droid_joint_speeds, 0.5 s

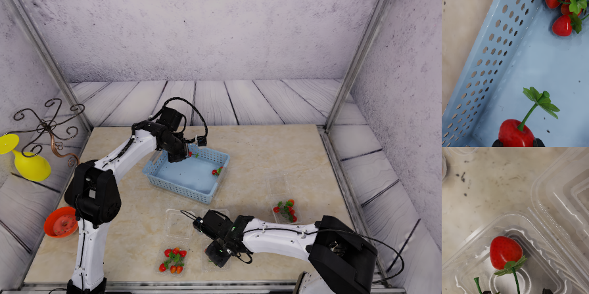R joints 60 86 44 -32 -2 8, 148 -49 37, 14 27 -95, 78 -62 -6, 31. L joints -23 127 115 -51 8 60, 486 70 126, 36 -32 -88, -93 -14 -33, 17. Camera -131 -67 874, 66 0 -75, 0 -100 -1

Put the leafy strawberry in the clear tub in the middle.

[0.00, -0.34, 0.41, -0.74, 0.00, 0.00, 0.63, 0.00, 0.00, 0.00, 0.00, 0.00, 0.00, 0.87]
